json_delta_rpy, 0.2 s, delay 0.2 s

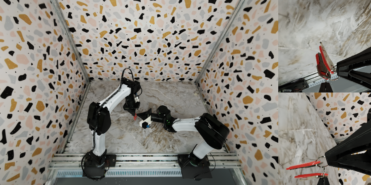R 257 57 153, 28 94 -21, 47 6 88, 2. L 253 92 171, -27 -17 -95, -25 -94 24, 2. Camera -144 77 874, 64 -3 -76, -1 -100 3

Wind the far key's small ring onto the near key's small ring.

{"right": {"position": {"x": -1.0, "y": -0.7, "z": -1.3}, "rotation": {"roll": 1.6, "pitch": -0.6, "yaw": -1.1}, "grip": 0.00}, "left": {"grip": 0.00}}
